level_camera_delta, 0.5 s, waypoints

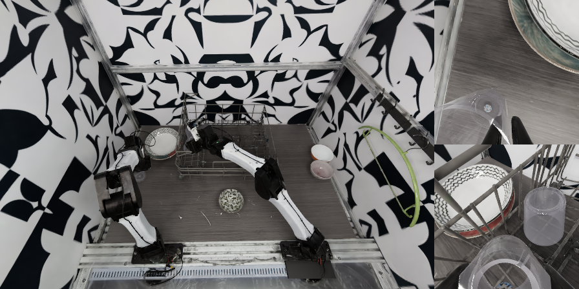R -131 755 624, -60 58 55, 72 10 69, 68. L -386 815 505, -18 93 32, 96 9 27, 9. Camera 888, 0 78 63, 100 0 0

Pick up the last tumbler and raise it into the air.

R500498500500501500460 L501454498499500500491
